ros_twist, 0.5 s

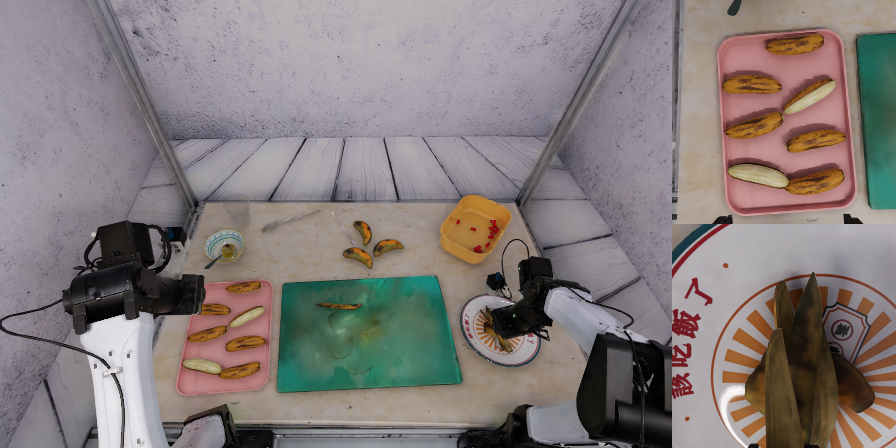R 251 -339 62, 18 5 -98, 25 -97 -1, 16. L 206 348 305, 50 0 -87, 1 -100 0, 45. Camera -133 63 888, 66 1 -75, 0 -100 -1

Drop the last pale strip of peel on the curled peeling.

right_twist: {linear: {x: 0.000, y: 0.004, z: -0.023}, angular: {x: 0.01, y: -0.01, z: 0.01}}
right_gripper: {position: 0.012}
left_twist: {linear: {x: 0.000, y: 0.000, z: 0.000}, angular: {x: 0.00, y: 0.00, z: 0.00}}
left_gripper: {position: 0.045}
